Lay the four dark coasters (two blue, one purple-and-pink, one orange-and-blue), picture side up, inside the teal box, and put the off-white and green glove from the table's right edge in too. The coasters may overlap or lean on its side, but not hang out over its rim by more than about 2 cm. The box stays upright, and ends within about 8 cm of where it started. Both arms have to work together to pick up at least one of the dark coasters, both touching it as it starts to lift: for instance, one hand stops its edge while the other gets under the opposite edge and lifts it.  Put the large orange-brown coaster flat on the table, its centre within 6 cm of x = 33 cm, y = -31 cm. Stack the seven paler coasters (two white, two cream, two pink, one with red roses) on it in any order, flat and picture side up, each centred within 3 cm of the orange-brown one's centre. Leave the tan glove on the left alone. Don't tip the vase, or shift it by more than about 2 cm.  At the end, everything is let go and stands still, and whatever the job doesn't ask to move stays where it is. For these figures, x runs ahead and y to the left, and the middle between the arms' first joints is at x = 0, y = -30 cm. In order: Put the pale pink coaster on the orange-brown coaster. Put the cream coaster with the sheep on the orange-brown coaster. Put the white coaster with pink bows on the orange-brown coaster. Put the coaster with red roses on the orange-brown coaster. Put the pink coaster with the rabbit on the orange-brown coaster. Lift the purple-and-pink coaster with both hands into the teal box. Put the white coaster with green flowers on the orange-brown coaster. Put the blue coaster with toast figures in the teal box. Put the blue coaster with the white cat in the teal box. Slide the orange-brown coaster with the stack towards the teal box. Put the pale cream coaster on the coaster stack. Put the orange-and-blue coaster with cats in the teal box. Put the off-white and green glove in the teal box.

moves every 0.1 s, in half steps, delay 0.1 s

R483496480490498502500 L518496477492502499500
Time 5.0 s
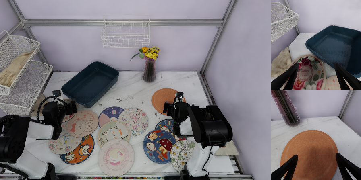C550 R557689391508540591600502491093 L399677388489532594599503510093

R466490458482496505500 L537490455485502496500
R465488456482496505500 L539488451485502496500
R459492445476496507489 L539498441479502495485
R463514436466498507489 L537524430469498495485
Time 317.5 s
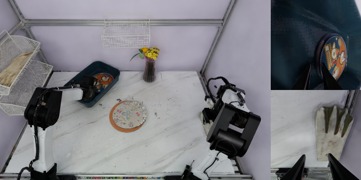C550 R595684353499600499600501503055 L425698419486575564541445573026

L483432524515494504500
L482434527515494504500
L484438526515494504500
L484440526515494504500
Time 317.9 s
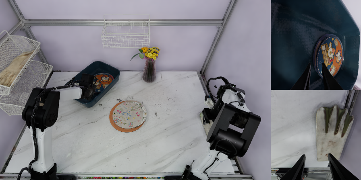C550 R595684353499600499600501503055 L425694420487574565541444572026

L484440526515494504500
L483438529515494504500
L484440526515494504500
L483446524515494504500
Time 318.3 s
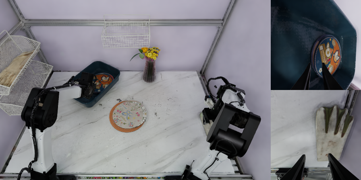C550 R595684353499600499600501503055 L425692420487574566540443572026

L482452523513494505500
L482456523513494505500
L483456521513494505500
L482456523513494505500
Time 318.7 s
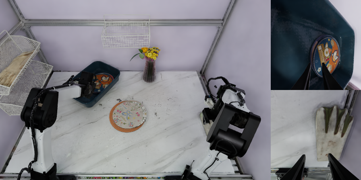C550 R595684353499600499600501503055 L425691421486573566540443571026

L485460520512496504500
L487470516509496503500
L494484509506498501500
L501496504
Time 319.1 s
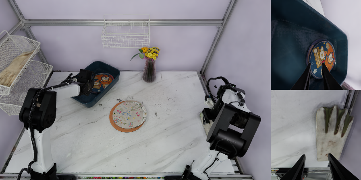C550 R595684353499600499600501503055 L422686423483570570540440569026

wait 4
L502504499
hold
L502504499
L502504499
L502504499
R498526501 L494480485499500498500
R497552500500496500500 L485458469499498496500
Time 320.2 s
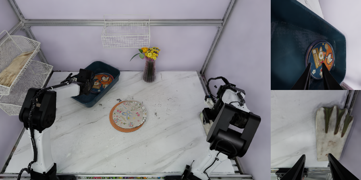C550 R595684353499600499600501503055 L422685423483569570540440569026

R497566502 L473442448498496494506
R501566509502494499500 L463440433497494492506
R504560517503494498500 L464460430493492493500
R504556517502494499500 L463482423490492492506
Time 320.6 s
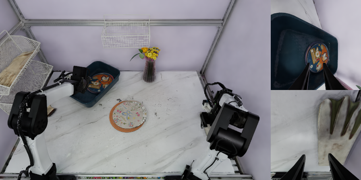C550 R594693351499600498600501504055 L418671417483566573536435567031

R503552515 L464496418487494492506
R504544512 L463502416486494490500
R502540510 L460496418489494491507
R500536507 L462496417490494490507
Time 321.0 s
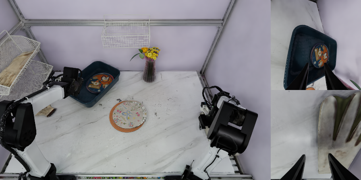C550 R594698352500600499600500504055 L412666406483568572532435569040

R500532507 L464504418490494490500
R501530504 L465508415489494491506
R500528503 L464512413489494491506
R498528501 L465514415489494491500
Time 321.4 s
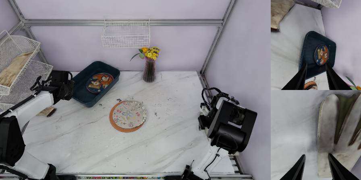C550 R594700353500600500600500505055 L405662395482568571528434570049

R498524501 L478520440489498491500
R498522501 L493524466490500492500
R498520501497496502460 L503532483488502494500
R498520501497496502460 L507536485488502496500
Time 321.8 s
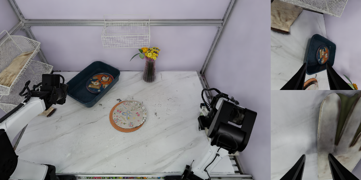C550 R595701353502600500600498505037 L402660389483568571525433570049

R493520500496496505463 L504534485488500496500
R488520496496496508483 L502534486489500498500
R485520496497498509492 L504530488491500497500
R485518496497498509492 L503522493493500497500
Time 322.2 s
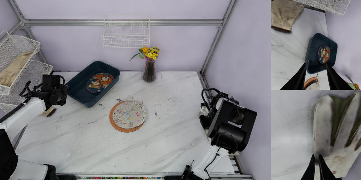C550 R596701353504600501600496505009 L402662388483570569525435572049

R485518496497498509492 L500514497
R486508498497498509492 L484506474498498497507
R486500498497498509492 L469500448499496496507
R485494496497498509492 L461492434499494496500
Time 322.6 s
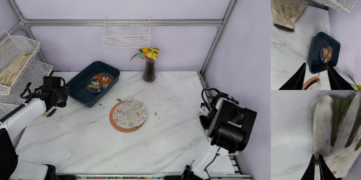C550 R596701353503600500600497505009 L400666384484574566522438575055

R485472496499498508492 L461482430505494497500
R485448496499498508492 L464486430507496495500
R488434496497498507492 L465502429
R496410501504496502492 L479500456
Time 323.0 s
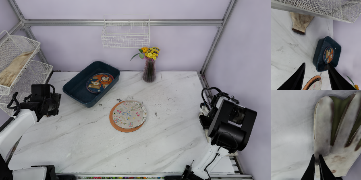C550 R594698353499600498600502506009 L393665372483573566515436575055

R500392503512492499492 L496494483
R501380502516488499492 L504490499503506500500
R504376502520484498492 L503490500
R503378500524480500492 L501490502
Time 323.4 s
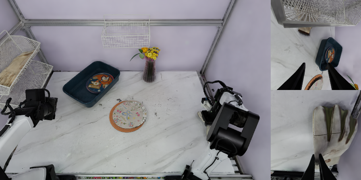C550 R593685354498600503599502512009 L392666369484574566515436575055

R503380498526478502492 L498490501
R500382497528476502492 L498490501
R500390500527476503492 L498490501
R497400500524478503492 L498492501
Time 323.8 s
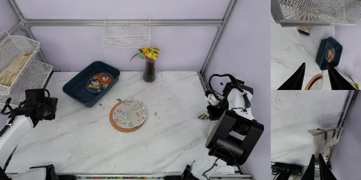C550 R594670354494599513597503523009 L392665369484573566517436575055

R497414500521482502492 L500494503
R498434497517488500492 L500496503
R498440497516490499492
R500440497515492497492
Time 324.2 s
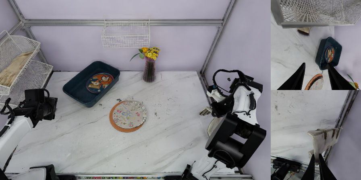C550 R593663354489598517595505531009 L392665369484573567517436575055

R503438500517494496492
R504440502517494496492
R503446500517496496492
R504446499517496496492
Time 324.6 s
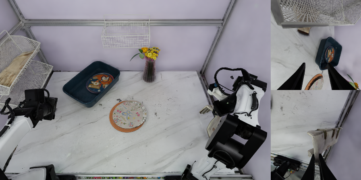C550 R593659354488597520594505534009 L392665369484573567517436575055

R504446499517496496492
R504446499517496496492
R503452500514498495492
R503458500513500494492
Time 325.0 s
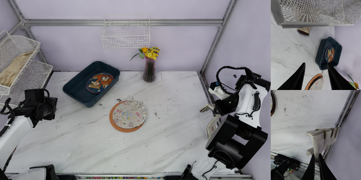C550 R593657354486596522593505537009 L392665369484573567517436575055

R503464500511502495492
R504466499510502493492
R506464501511502492492
R506464501511502492492
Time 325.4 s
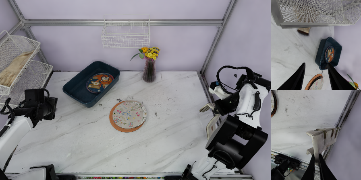C550 R593656354486596522593505537009 L392665369484573567517435574055

R506468501510502493492
R504480499507502495492
R503494500
hold
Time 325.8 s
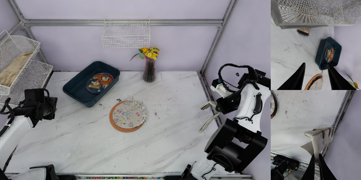C550 R593652354489596527593500536009 L392665370484573567517435574055

hold
hold
hold
hold
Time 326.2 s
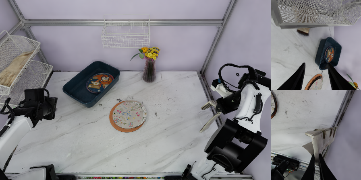C550 R593652354489596527593500536009 L392665370484573567517435574055

hold
hold
hold
hold
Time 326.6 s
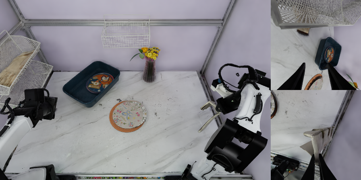C550 R593652354489596527593500536009 L392664370484572567517435574055

hold
hold
hold
hold
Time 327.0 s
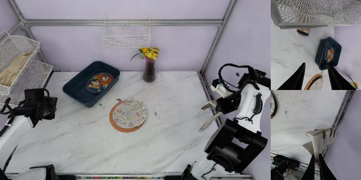C550 R594652354489596527593500536009 L392665370484573567517435574055

hold
hold
hold
hold
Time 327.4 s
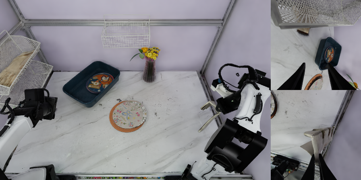C550 R594652354489596527593500536009 L392665370484573567517435574055

hold
hold
hold
R474486501508492497492
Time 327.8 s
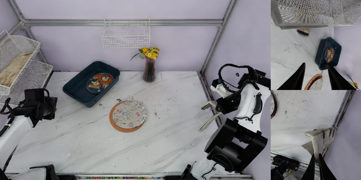C550 R594652354489596527593501536009 L392665370484573567517435574055

R451470503517486496492
R428456509526480492492
R412442517534474489492
R417446521534476489492
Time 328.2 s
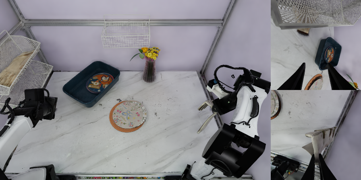C550 R585649354489594532590496544009 L392665370484573567517435574055

R422454528533478492492
R424460531533480492492
R428462533531482493492
R426458537533482492492
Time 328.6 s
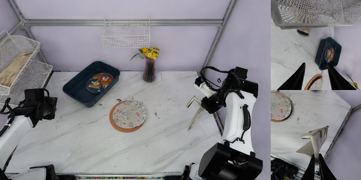C550 R572645357487590542582486555009 L392665370484573567517435574055

R427456541536482489492
R431460541535484490492
R434460541536486489492
R437458546538486488492
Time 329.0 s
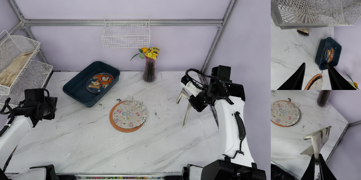C550 R558641361483584552574477563009 L392665370484573567517435574055

R440458547538488488492
R441456551540488487492
R440454554542488487492
R442454553541488489492
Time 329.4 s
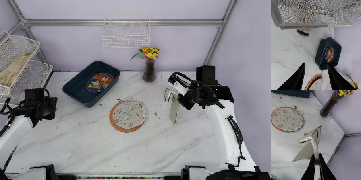C550 R546640366479578559565466568009 L392665370484573567517435574055

R441450556544488489492
R438448558545488491492
R440450557543488492492
R437452561543488492492
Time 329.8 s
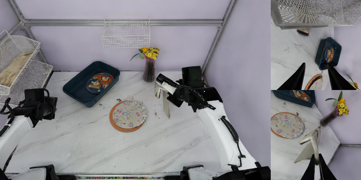C550 R534638371475570566555454570009 L392665370484573567517435574055

R435452565545488491492
R437454563543486492492
R434452566545486491492
R432448567548484491492
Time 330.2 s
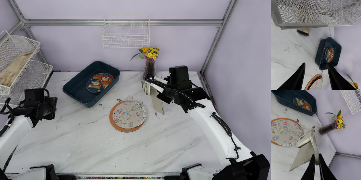C550 R523637378470563572546444569009 L392665370484573567517435574055

R433448561546484492492
R431448562547484494492
R430446564549484493492
R430444561547484494492
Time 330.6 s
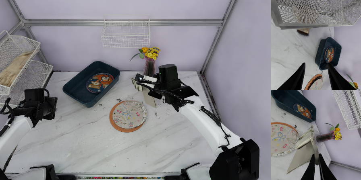C550 R511636385464554576536433565009 L392665370484573567517435574055

R429444562547482494492
R427438563550482495492
R429428562551482496492
R421418562553480499492
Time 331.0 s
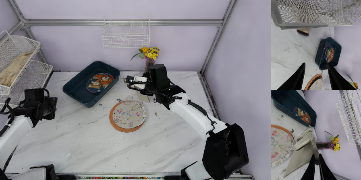C550 R501640392458549577524425561009 L392665370484573567517435574055

R418410564556478500492
R420410560553478502492
R417416560553476502492
R416418558552476501492
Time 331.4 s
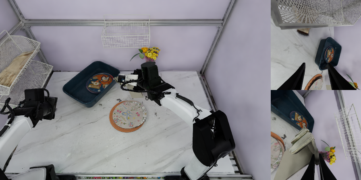C550 R490638401451539578515416552009 L392665370484573567517435574055

R418420554550476502492
R418422554550476502492
R417422556552474501492
R422424552550476502492
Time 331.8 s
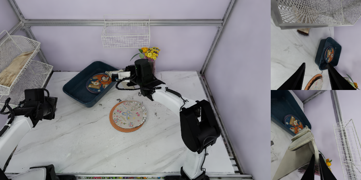C550 R479638410442530576506409541009 L392665370484573567517435574055

R422428552550476502492
R420432553549474500492
R425430550547476501492
R428436555549474500492
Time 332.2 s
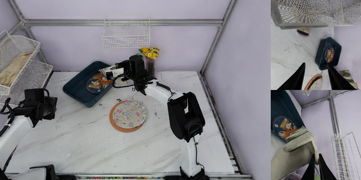C550 R468637419434521572499404528009 L392665370484573567517435574055

R431442555548474498492
R438446555546476500492
R444468546536484502492
R449488535527490503492
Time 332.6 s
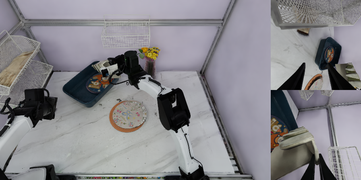C550 R458637428425513565494401513009 L392665370484573567517435574055

R451500534519496503492
R450504537518500505492
R445506533516500506492
R442512526515502507492
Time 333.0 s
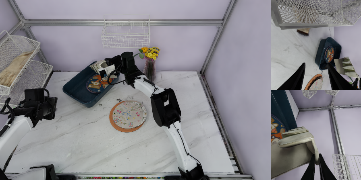C550 R452644435424511564493401510009 L392665370484573567517435574055

R441518524512502506492
R444520524511504505492
R454524510508506501492
R463532496503506498492
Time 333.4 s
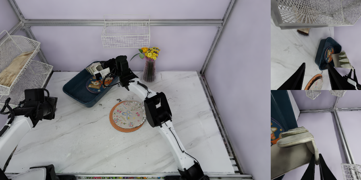C550 R444652438422509562494400507009 L392665370484573567517435574055

R464548476497506492492
R459572465492506489492
R463576465491506487492
R468550464491506484492
